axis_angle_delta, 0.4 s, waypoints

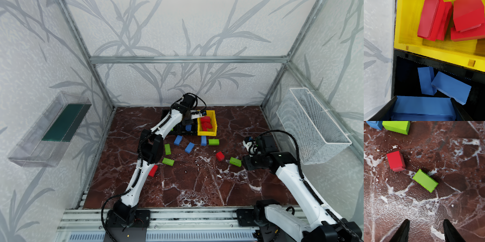R 227 -276 135, 40 9 -91, 23 -97 0, 41. L 548 3 105, 52 -22 -83, -86 -10 -51, 63. Camera -122 55 884, 64 0 -77, -1 -100 0

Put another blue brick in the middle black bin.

right position: 0.2 0.0 0.2; rotation: -0.27 -0.71 -0.65 0.9; gripper: 4.0
left position: 2.8 -0.2 -3.4; rotation: -0.31 -0.91 0.26 6.7; gripper: 2.2
